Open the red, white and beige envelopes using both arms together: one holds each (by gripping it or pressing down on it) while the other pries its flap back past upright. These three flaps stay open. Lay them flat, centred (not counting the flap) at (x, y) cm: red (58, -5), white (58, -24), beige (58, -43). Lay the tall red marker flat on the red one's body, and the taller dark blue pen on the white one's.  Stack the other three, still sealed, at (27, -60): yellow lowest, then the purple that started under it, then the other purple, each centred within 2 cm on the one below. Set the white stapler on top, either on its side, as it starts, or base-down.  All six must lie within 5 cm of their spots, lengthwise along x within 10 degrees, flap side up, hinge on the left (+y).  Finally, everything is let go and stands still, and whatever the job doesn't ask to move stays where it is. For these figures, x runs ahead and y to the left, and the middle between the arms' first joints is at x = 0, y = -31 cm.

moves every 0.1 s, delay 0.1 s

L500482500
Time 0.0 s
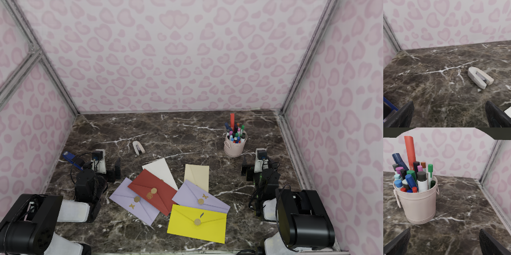C551 R567708368506526596599489497091 L409706369502528596600506496092

L500464500
L503458505
L506464511
L510499514496500500500
L513522516494500500500
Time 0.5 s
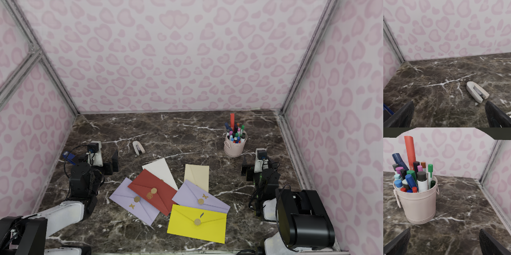C551 R567708368506526596599489497091 L410692371503524597600506496092

L513524519493498499493
L512513522495495498493
L511497524494491495493
L510497524489488493500
L508506520482486492495
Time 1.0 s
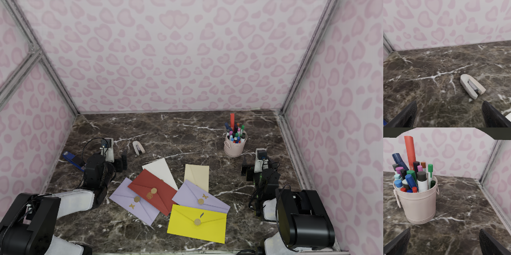C551 R567708368506526596599489497091 L417701379502536593600505496083

L506518516477485492500
L505527511473485493494
L505530508472485493500
L506529507472485493495
L506527506472485493500
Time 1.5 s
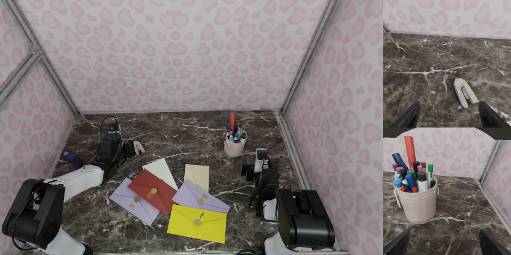C551 R567708368506526596599489497091 L422703389494557582599496510075

L506526505472485493495
L506525503472485494500
L507525502471485494500
L508525500471485494500
L508524497472486494500
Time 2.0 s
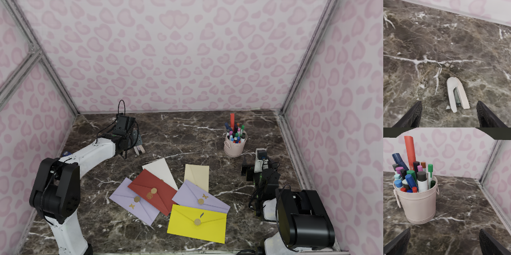C551 R567708368506526596599489497091 L427709397489579561596492528070

L507523493474488494500
L506521489476490495500
L503516486482493497500
L501514486484494498500
L501512488486494498500
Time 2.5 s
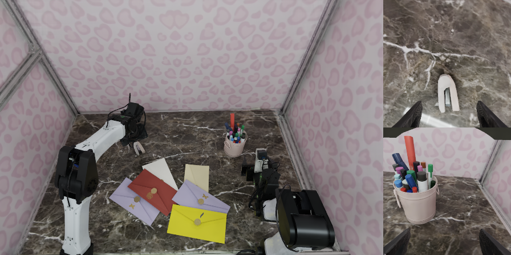C551 R567708368506526596599489497091 L430714400489591540591494540070

L502510495487494498500
L503511496487494498500
L502511494486494498500
L501511491487495499500
L499509488489496500500
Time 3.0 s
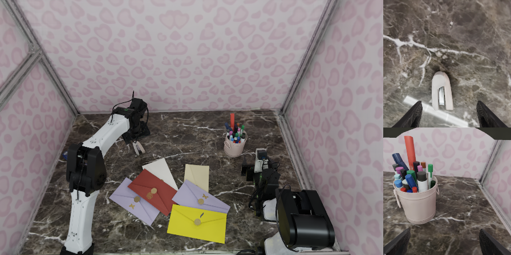C551 R567708368506526596599489497091 L433716403490595530589494545070

L498508486491497501500
L497506488493498501500
L497505491495498501500
L498505493496498501500
L498505494496498501500
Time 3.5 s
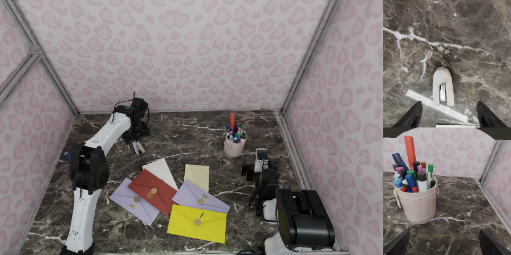C551 R567708368506526596599489497091 L433717401490596525588497547070

L498505496497499501500
L498503497
L499502498
hold
hold
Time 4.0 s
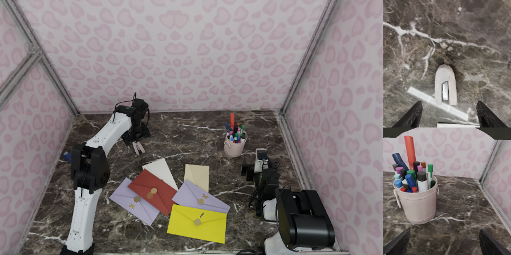C551 R567708368506526596599489497091 L433718400489597522588499548070

hold
L497509505500497500500
L493518510500494500500
L493525510500494500500
L493527507501496500500
L494524506502497500500
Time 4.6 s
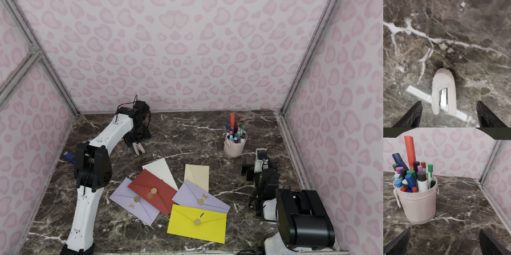C551 R567708368506526596599489497091 L432724401489597520586500551070

L495522505503498500500
L496518506503499500500
L496518505
L496512505
L495508504
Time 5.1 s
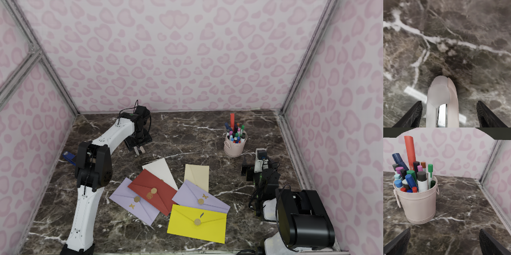C551 R567708368506526596599489497091 L432731401489597520586499552070

L495506503501499500495
L495505501501499501495
L494506500500499501495
L494505500500499501495
L495503501500499501495
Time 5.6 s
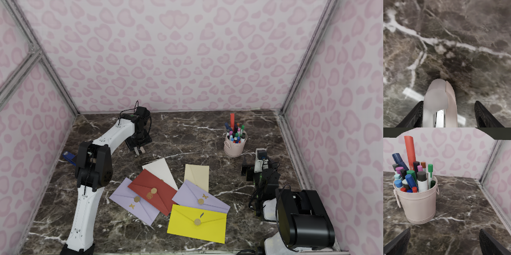C551 R567708368506526596599489497091 L432732402489597521586498552064

L496502501500499501495
L497502500500499501495
L499502500500500500495
L500501499500500500495
L500500500500500500495
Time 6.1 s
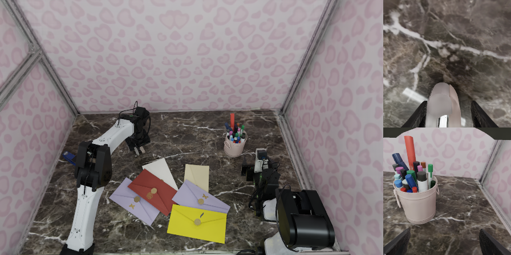C551 R567708368506526596599489497091 L431733402488597521585499552055

L500499500500500500495
L500499500500500500495
L500499500500500500495
L500499500500500500495
L500499500500500500495
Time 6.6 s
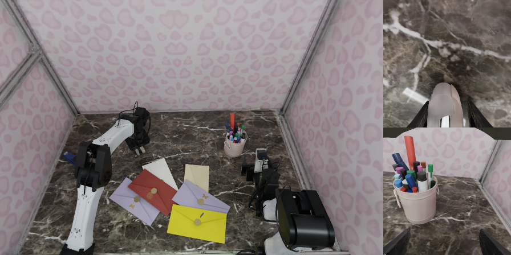C551 R567708368506526596599489497091 L431733402488597521585499552046

L500499500500500500495
L500499500500500500495
L500499500500500500495
L500499500500500500495
L500499500500500500495
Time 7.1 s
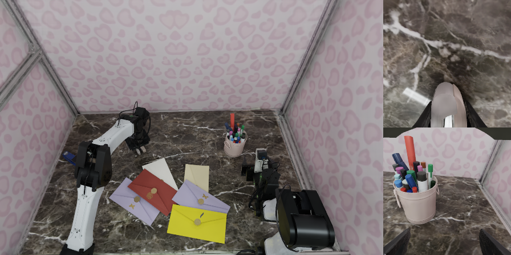C551 R567708368506526596599489497091 L431733402488597521585499552038

L501499500500500500495
L501499500500500500495
L501499500500500500495
L501499500500500500495
L501499500500500500495
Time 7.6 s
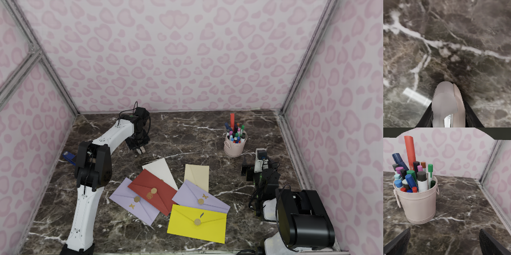C551 R567708368506526596599489497091 L431733402488597521585499553034

L501491500500500500508
L501484500
L501475501
L501470501
L500476500
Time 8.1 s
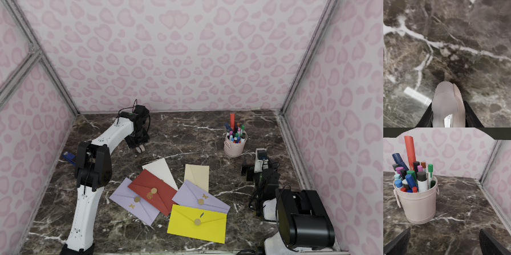C551 R567708368506526596599489497091 L431729402488597521585499553034

L500485498
L500493497
L500494498
L501494500
L501493501
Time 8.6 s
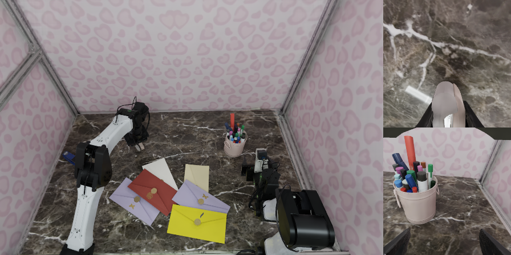C551 R567708368506526596599489497091 L431726402488597520585500553034

L501494502
L501494502
L501494502
L501494502
L501494502
L501494502
L501494502
L501494501
L501495501
L500496501
L492478488501501499500
L485460476501503499500
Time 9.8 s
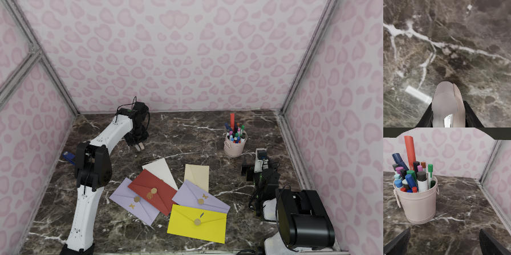C551 R567708368506526596599489497091 L431725401488597520585500553034

L478445465501504499500
L474441464501505499500
L473470462499505500500
L474502458495506500500
L477529458493507500500
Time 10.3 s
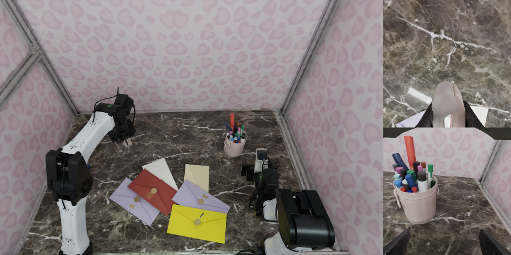C551 R567708368506526596599489497091 L422702389489596527586496551034

L480536465495507500500
L487526481499506499500
L489523487502506498500
L489526488503506498500
L488531483502506498500
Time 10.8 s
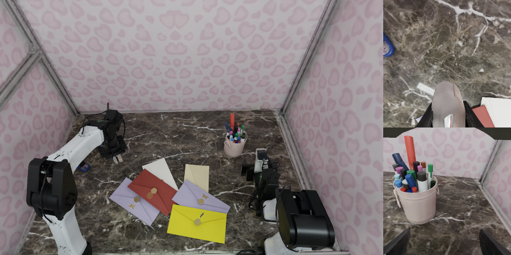C551 R567708368506526596599489497091 L414710376488597521588500548034

L490538486501506498500
L493542493502506498500
L495546496502506498500
L497537498502505498500
L499529502502504498500
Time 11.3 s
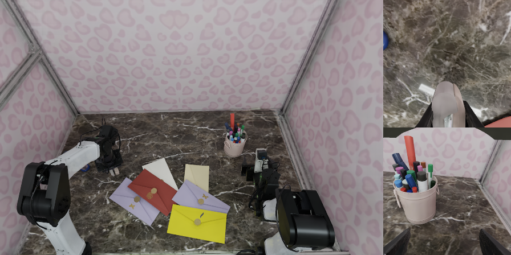C551 R567708368506526596599489497091 L409724368489597521590500544034

L501524505501503498500
L502523503500503498500
L501526498498502499500
L501527495496502499500
L500525493495502499500
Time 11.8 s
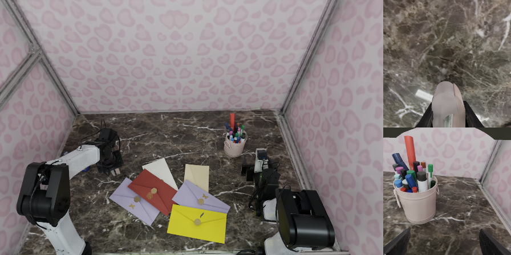C551 R567708368506526596599489497091 L409726370491596527590496543034

L500523494495502499514
L500522493495502499506
L500523492494502499500
L500523492494502499500
L500520491494502499500
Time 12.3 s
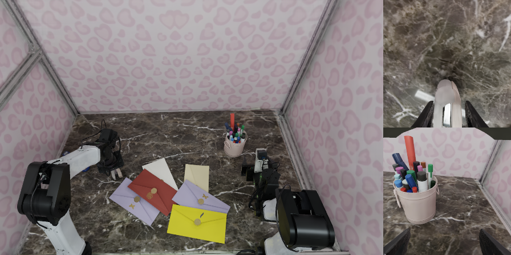C551 R567708368506526596599489497091 L409728371491596527590496543041

L500513494496501499500
L501504498
L501500501500500500522
L500500500500500500522
L500500500500500500511
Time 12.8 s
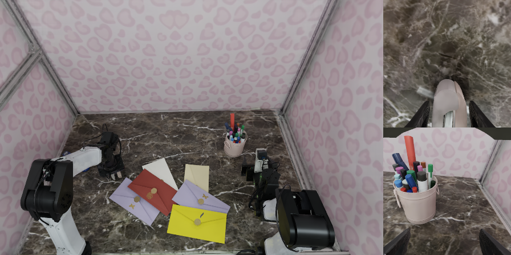C551 R567708368506526596599489497091 L409732369492597523591498542056

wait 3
L500496500
L500492500
L500476500
L500460500
L500461502
L500467502
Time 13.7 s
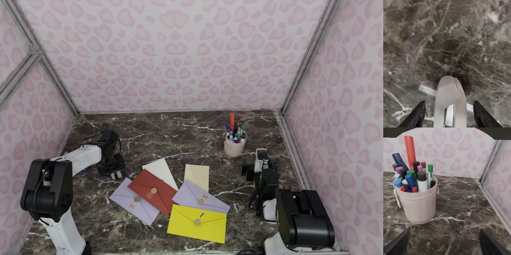C551 R567708368506526596599489497091 L409731368492598520591499542062

L500479499
L500486498
L500487500
L500486502
L500486503503500500500
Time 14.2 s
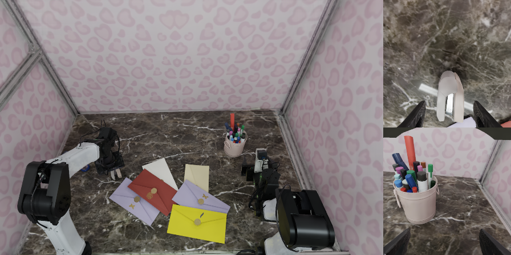C551 R567708368506526596599489497091 L409725368492598520591499542062

L500488504503500500500
L500493503
hold
L500502499
L500502500
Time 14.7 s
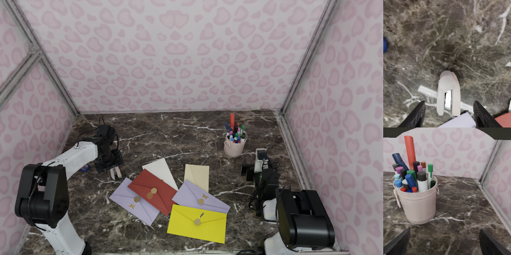C551 R567708368506526596599489497091 L409722369492597523591497542062

L500502500
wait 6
R500482500 L511484494501508500500
R500464500 L522466488501517499500
R503450498 L530466484502522498500
R505450497 L537473482503525497500
R505476494494500500500 L532488484502521497500
R509490488488499501495 L533505478499523498500
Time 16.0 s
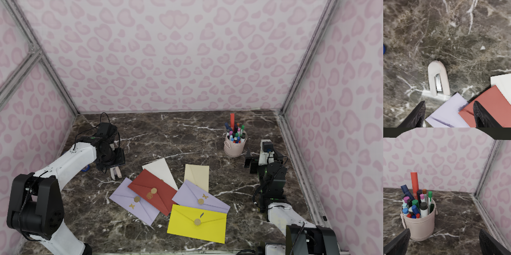C551 R568690368506518598599489496091 L415713367497596528596496527062

R511492485486499501495 L536512476499525498500
R514498481482498502493 L542510476501528497500
R513507480479496502495 L545505479503529496500
R512531478473495503494 L545503481505529495505
R509546476470494504500 L545504481505529495505
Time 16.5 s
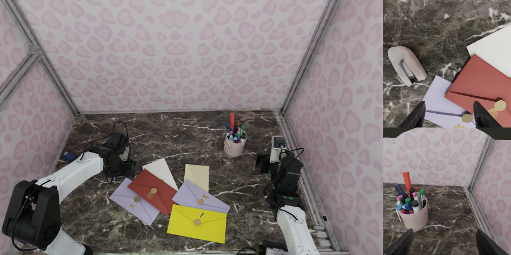C551 R575682362509529595599489494083 L429716358506597525600494497062

R507545474471494504494 L544505480504529495500
R508537475472494504500 L545504480504529495500
R509524476474494504494 L545504480504529495500
R509515476475493504500 L545504479504530494500
R508511474475493504500 L545503479504530494505
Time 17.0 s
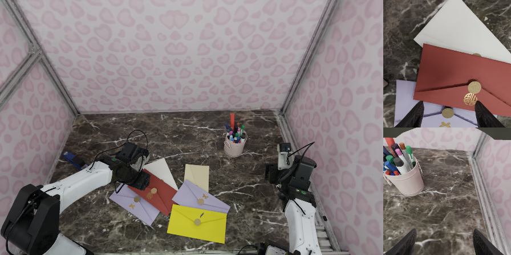C551 R583697352505563578600493499074 L447718350519596523591492459066

R507510472474493504500 L545502478504530494505
R506510471473493505500 L546500477504530494500
R506510469473494505500 L546501476503530495500
R501508475480495505500 L545502475502529495500
R495506481487495504500 L544503476501529495500
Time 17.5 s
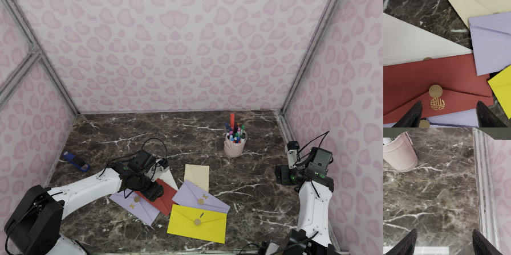C551 R590698345501582557600496504073 L464718341531594517569491429070

R493505487493496503500 L545503477501529495505
R495501493496498502500 L547501479502530495505
R498499496498499502500 L549499479502530494505
R498498497 L549498478502530494500
R499498499 L547499477502530494500
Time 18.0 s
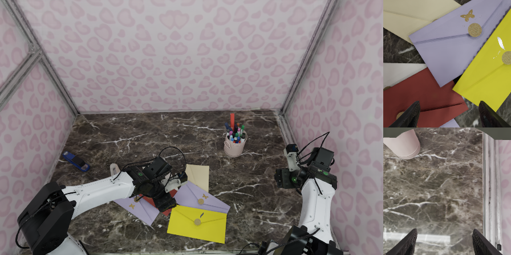C551 R588699341497587550600499507073 L478719333536593508543490410076

R498498500 L546500476502530494500
L543501476501529495500
L539501478500526495500
L532501480500522496500
L520502484499516497500
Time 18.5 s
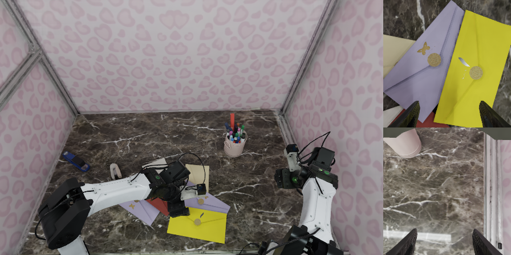C551 R588699340496587549600500508073 L497719326542591497508493401077

L516503485498514498500
L515503485497512499500
L516503485497512499500
L515504485497511498500
L512504485497510499500
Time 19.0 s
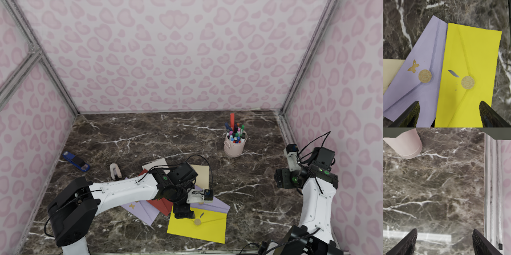C551 R588699340496587549600500508073 L502718323542590493494495400077

L512504487497509499500
L512503487497509499500
L512504487497509498500
L509504488497508499500
L507504489496506499500
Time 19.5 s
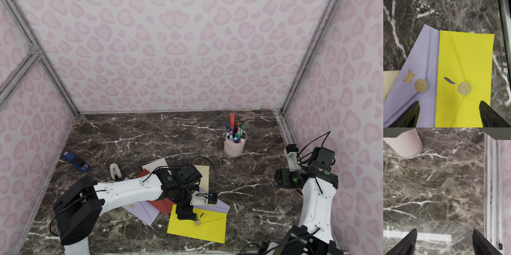C551 R588699340496587549600500508073 L506718321542590490486495401077

L506504490496504499500
L505504491496504499500
L504504491496503499500
L504504491496503499500
L504503492497503499500
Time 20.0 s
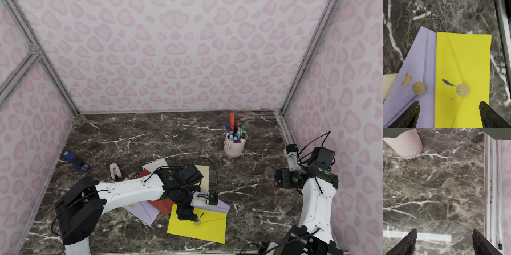C551 R588699340496587549600500508073 L506719320542590488484494401077

L503502495
L502501498
hold
hold
hold
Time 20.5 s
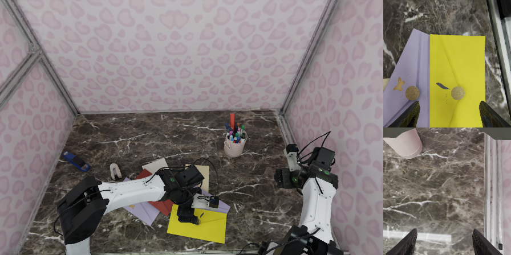C551 R588699340496587549600500508073 L507719318542589485482492402077

hold
L500511504
L499520507
L499527508
L497525505
L496522504
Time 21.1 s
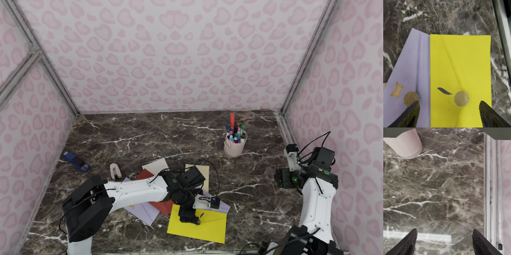C551 R588699341496587549600500508073 L508724318542589484480492402077

L496518504
L496515503
L495516502
L494515502
L494515502
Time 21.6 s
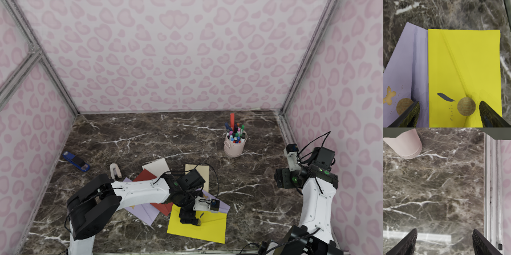C551 R588699341496587549600500508073 L509729319543589485480493402077

L492514501
L490514500
L489512500
L491510501
L491508501
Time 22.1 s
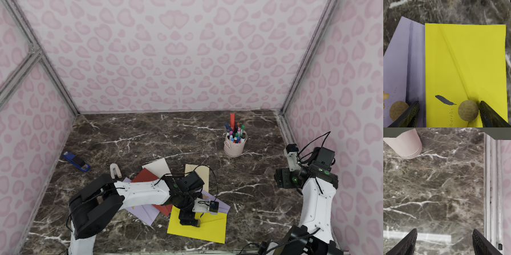C551 R588699341496587549600500508073 L508732319543589485480493402077

L491508500
L490508500
L490508500
L490508500499498503500
L490508500500498504500
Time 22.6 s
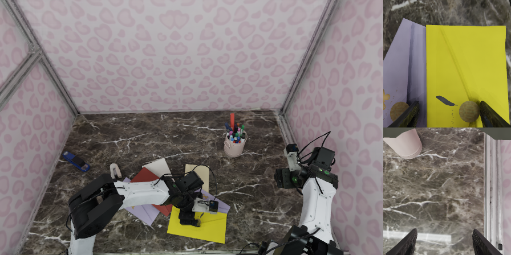C551 R588699341496587549600500508073 L509732319545588484479493402077

L490507500500498504500
L490507500500498504500
L490507500499498505500
L490507500499498505500
L490507500499498505500
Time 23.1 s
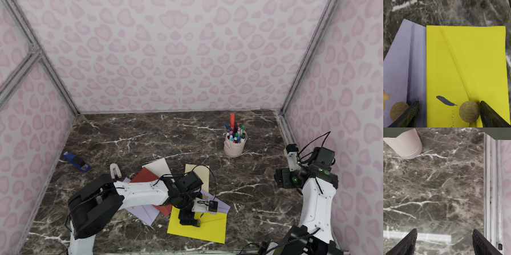C551 R588699341496587549600500508073 L509732319546588485479494402077

L491506500499499504500
L492506500499499504500
L493506500499499504500
L493506500499499504500
L493506500499499504500
L493505499499499503500
L493505500499499503500
L493505499499499503500
L493505499499499503500
L493505499499499503500
L494505499499499503500
L494505499499498503500
L494505499499498503500
L495504499499498503500
L497503500499499503500
L497503500499499503495
L497503500499498503495
L497503499499499503495
L498503497499499503495
L498503497499499503495
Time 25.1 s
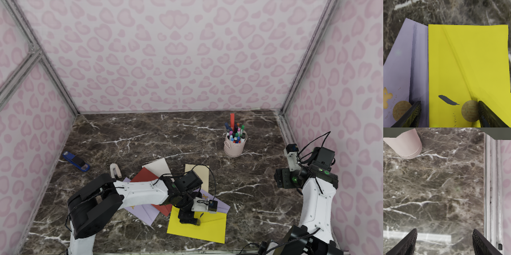C551 R588699341496587549600500508073 L508732320546588486479495402071

L498503496498499503495
L498502495498500502495
L499502495497500502495
L500502494497500501495
L500502494497501501495
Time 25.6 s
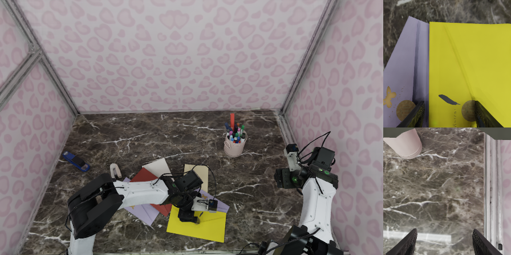C551 R588699341496587549600500508073 L508732321544589487481495402062

L500502494498501500495
L500502494498501500495
L500502494498501500495
L500502493498501500495
L500502493498502500495
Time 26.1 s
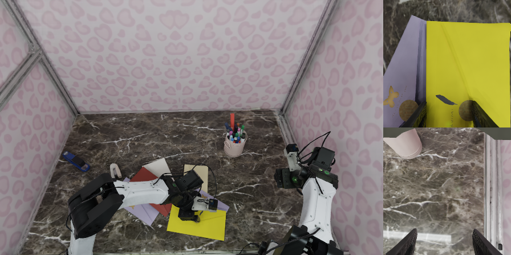C551 R588699341496587549600500508073 L508732321543589488482495402056

L500502494498502500495
L500493495498501500508
L500484495
L501476496
L503468498
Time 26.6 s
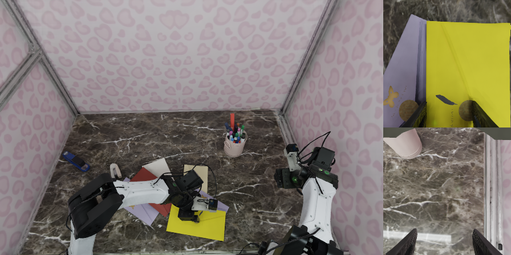C551 R588699341496587549600500508073 L507732320542590486482493402056

L505469501500501497500
L510470504503501494500
L515471508505501491500
L517471509506502490500
L518472510506501490500
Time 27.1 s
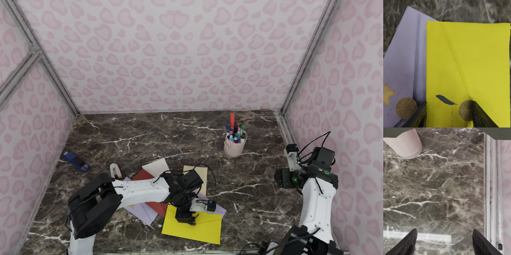C551 R588699341496587549600500508073 L503731318535592481484486402056

L518471510507501489500
L519472512507501489500
L521474513507501488500
L522478513507501489500
L520483512506501490500
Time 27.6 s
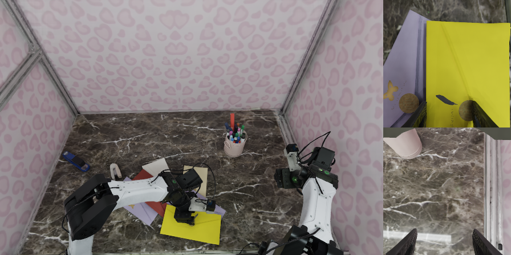C551 R588699341496587549600500508073 L503728317535592481483486402056

L516489509505501492500
L511494506503501495500
L506497503502501497500
L504498501
hold
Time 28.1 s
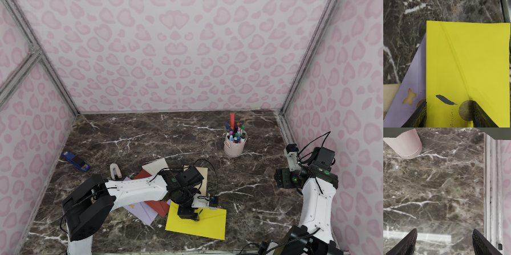C551 R588699341496587549600500508073 L507724320542590485483492402056

hold
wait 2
L504491501499492499500
L508481504498484498500
L514484509497476498500
L519491514497471497500
